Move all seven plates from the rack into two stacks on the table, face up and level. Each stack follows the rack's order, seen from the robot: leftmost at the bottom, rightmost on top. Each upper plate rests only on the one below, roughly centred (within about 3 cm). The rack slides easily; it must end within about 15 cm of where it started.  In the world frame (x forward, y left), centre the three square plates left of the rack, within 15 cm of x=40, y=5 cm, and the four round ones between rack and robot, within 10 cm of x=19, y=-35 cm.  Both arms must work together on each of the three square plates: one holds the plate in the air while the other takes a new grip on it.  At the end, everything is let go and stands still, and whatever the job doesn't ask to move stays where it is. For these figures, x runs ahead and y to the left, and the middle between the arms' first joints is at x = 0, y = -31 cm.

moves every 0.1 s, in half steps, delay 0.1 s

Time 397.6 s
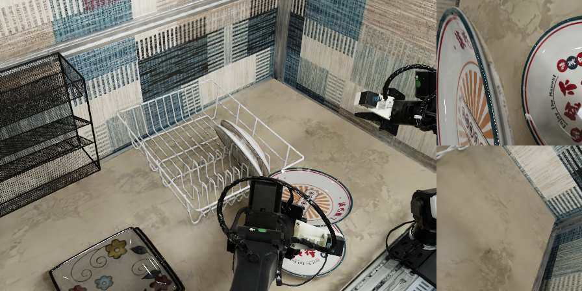C541 R587671478435541563525432569022 L543684399557555561482581444006

hold
L500504500
L499504498
L499504498
L506534498501502504495
L510564498503504508495
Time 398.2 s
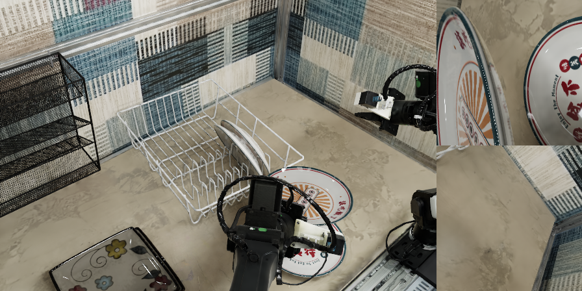C541 R587671478435541563525432569022 L543684399557555561482581444006

L509576497505504509495
L509594495503504509495
L504594499507502508495
L500576506511500507495
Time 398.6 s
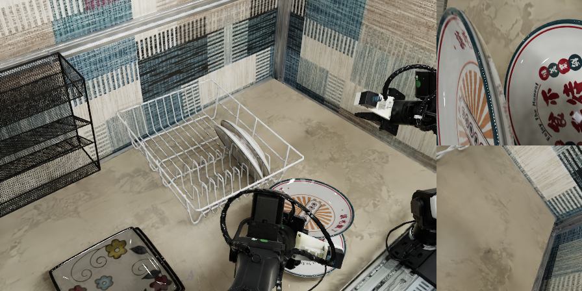C541 R587671478435541563525432569022 L546697399558556559479580444006

L499568509511498507495
L499554509512496504495
L499548509513496502495
L498544505510496503495
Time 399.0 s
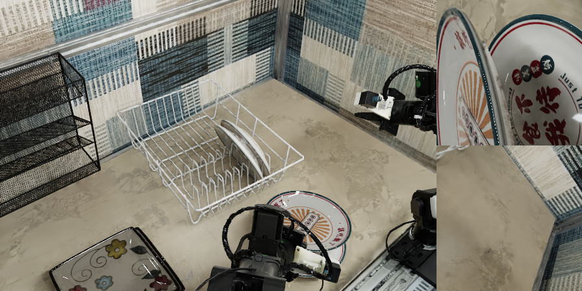C541 R587671478435541563525432569022 L546707399558556559477581446006

L496538501508496504495
L496530501508496504495
L495528498507496502495
L493532494
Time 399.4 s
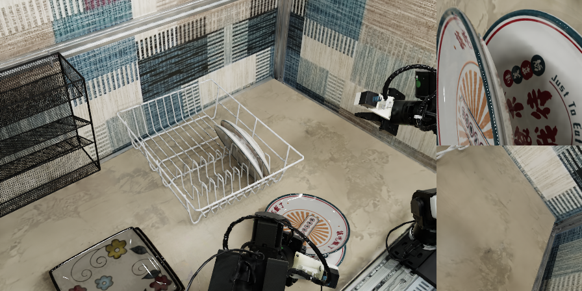C541 R587671478435541563525432569022 L546710401558554561478583448006

L493534492
L493532492
L493532492
L492526490
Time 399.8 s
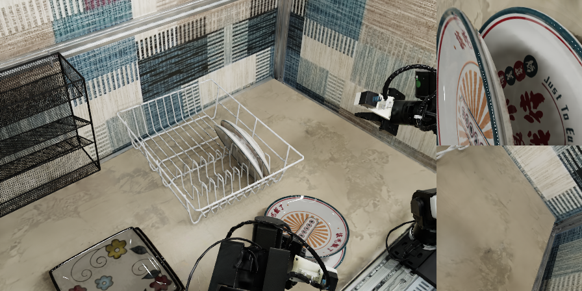C541 R587671478435541563525432569022 L547713401558553562478583449006

L491522488
L491518488
L491518488
L491520486
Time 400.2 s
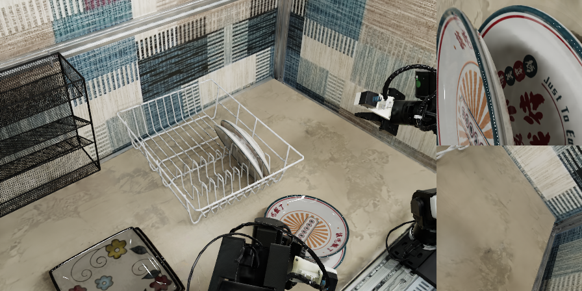C541 R587671478435541563525432569022 L547714402558552562478584450006

L490522484498498505495
L491520486496498506495
L493514494
L497506499
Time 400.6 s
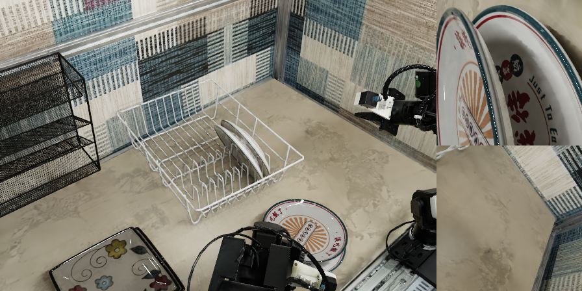C541 R587671478435541563525432569022 L546716400557553562478583449006

L499504498
hold
hold
hold
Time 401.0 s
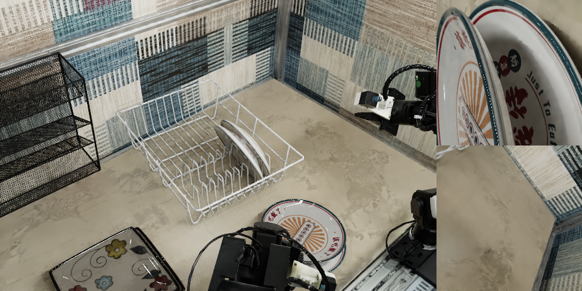C541 R587671478435541563525432569022 L545716400556554563477583449006

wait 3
L499502498499500498523
L499502498499500498523
L499504496497500499518
L498506494
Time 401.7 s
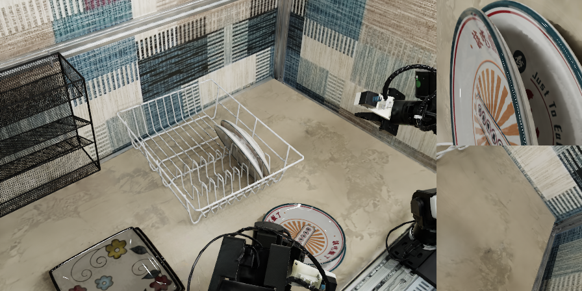C541 R587671478435541563525432569022 L546715401557553563477584451028

L500508494
L500508494
L500508494
L498506490479500506500
L497506486464500511500
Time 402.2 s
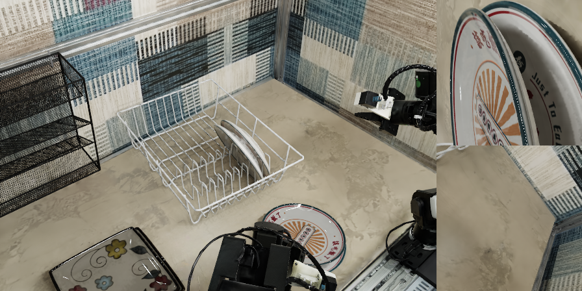C541 R587671478435541563525432569022 L546716400556554562476583449028

L494498477452500515500
L488492468449500517500
L479492437453498517500
L470496411457498516500
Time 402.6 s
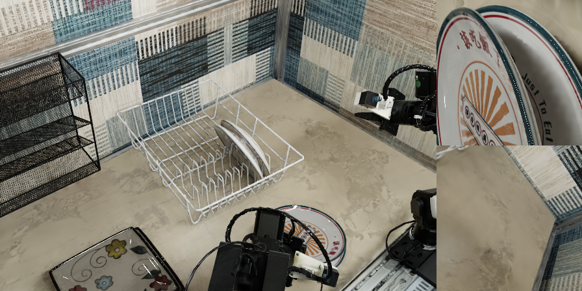C541 R587671478435541563525432569022 L545713399554567551473571435028

L471504415467500514500
L474492452471490498500
L473488480469478486500
L472474500466470472500
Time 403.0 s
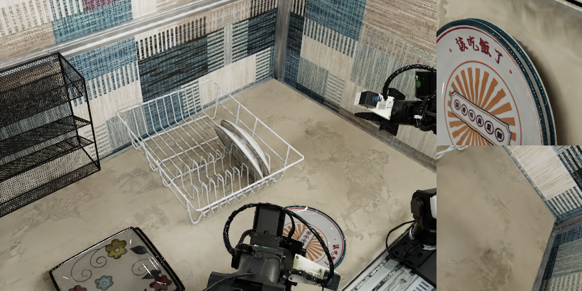C541 R587671478435541563525432569022 L542710391552572545475564427028

L477454513470466464500
L484446514472464459500
L487446511472464457500
L489446510469464456500
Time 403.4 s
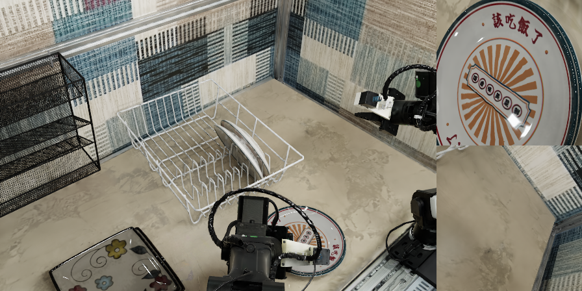C541 R587671478435541563525432569022 L538702396557566549499560420028

L486446514469464456500
L485446516469464456500
L485450516471462455500
L485454518470462453500
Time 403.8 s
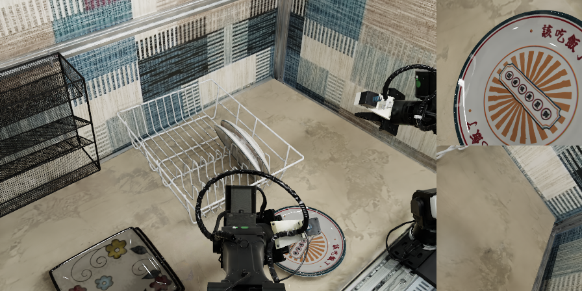C541 R587671478435541563525432569022 L535694400560559554525550417028

L485454523472462453500
L482450532475462454500
L482450538477462455500
L482456543477462455500
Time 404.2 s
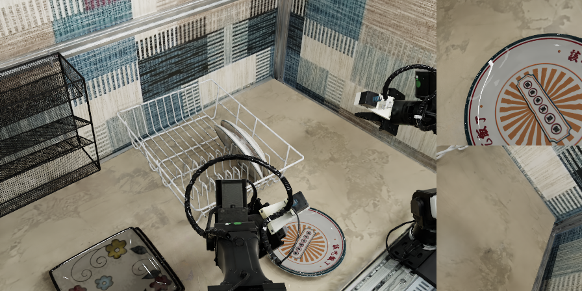C541 R587671478435541563525432569022 L533688404562552559549533420028

L480464544477460455500
L477470547475460454500
L475468549477460455500
L472468553477460455500
